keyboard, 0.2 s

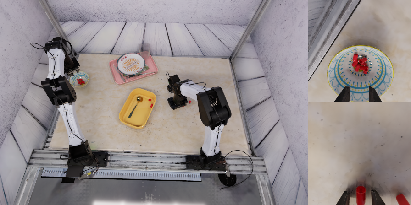R 137 937 490, -3 100 7, 92 0 38, 26. L -481 842 674, -5 99 16, 82 -6 58, 22. Camera 951, 1 87 48, 100 -1 0

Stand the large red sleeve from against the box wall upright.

R> r5 w3 i2 j1
